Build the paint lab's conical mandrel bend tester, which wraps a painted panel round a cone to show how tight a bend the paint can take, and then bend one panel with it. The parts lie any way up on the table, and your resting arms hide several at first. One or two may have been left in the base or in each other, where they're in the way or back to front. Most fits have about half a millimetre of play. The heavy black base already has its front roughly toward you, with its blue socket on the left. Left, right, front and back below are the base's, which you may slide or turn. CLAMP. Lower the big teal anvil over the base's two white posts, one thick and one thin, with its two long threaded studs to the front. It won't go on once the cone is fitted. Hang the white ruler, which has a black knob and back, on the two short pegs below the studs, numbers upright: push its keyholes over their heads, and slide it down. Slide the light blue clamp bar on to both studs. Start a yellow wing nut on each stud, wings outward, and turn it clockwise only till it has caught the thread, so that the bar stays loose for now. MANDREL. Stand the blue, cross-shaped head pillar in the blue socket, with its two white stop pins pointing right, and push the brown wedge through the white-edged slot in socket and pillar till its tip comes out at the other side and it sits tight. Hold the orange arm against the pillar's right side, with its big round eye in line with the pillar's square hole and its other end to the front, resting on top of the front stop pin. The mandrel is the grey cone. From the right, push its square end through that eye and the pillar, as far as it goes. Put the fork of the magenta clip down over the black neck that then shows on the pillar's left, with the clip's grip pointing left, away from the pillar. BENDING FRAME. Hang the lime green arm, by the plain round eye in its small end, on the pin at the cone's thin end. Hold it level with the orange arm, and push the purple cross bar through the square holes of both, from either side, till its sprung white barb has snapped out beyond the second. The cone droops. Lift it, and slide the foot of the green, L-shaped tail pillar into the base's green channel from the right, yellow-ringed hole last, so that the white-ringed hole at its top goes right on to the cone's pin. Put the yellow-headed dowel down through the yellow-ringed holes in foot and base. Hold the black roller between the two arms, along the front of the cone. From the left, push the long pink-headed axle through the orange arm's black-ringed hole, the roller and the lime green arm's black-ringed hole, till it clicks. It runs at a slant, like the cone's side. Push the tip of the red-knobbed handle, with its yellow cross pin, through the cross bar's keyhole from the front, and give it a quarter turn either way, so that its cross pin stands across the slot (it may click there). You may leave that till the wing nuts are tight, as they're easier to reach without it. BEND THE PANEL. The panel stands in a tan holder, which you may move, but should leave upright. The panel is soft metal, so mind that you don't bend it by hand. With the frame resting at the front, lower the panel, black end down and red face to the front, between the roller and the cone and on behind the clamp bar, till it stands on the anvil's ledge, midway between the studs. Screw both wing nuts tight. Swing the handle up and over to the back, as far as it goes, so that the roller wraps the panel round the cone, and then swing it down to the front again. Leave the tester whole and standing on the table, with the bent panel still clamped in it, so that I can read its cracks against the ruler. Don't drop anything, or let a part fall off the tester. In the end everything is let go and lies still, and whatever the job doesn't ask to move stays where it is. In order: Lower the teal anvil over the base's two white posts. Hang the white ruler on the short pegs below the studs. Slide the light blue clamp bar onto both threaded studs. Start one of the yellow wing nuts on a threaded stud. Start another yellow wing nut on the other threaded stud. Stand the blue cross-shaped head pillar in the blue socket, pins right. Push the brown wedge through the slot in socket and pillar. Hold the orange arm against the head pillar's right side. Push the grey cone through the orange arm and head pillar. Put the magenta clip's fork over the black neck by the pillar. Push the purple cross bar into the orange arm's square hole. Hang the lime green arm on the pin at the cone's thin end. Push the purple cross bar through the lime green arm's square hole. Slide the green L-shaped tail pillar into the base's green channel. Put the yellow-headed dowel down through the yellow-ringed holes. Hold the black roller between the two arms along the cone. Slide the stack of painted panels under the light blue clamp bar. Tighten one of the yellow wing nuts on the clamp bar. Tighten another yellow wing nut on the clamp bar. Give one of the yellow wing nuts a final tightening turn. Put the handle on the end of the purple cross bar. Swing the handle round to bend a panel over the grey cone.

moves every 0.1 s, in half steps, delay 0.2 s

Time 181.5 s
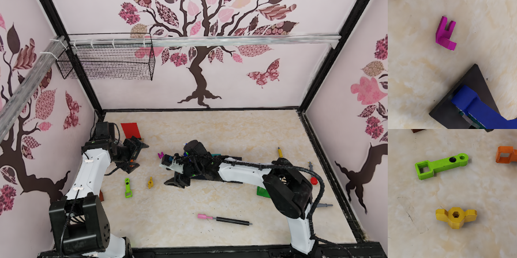C551 R474696354418557510511498599060 L445686370543580542544441568083

R566462522500524488500 L494536471459468513500
R559474522500522488500 L495532474465472511500
R564468525501524491500 L493536470464470513500
R569466526501526491500 L490536466462468517500
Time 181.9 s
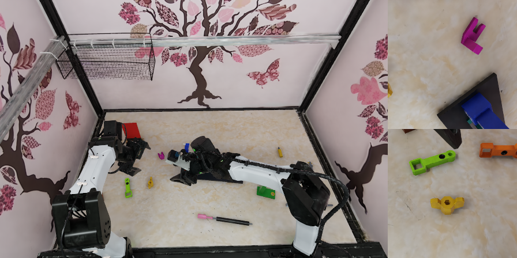C551 R481689355422560517519497598060 L446690368536587534537454581086

R560476520499522490500 L491530469467472515500
R566472526501524491500 L490530466466470517500
R571472529502524489500 L489532460464466520500
R562480526501522491500 L489528465467470520500
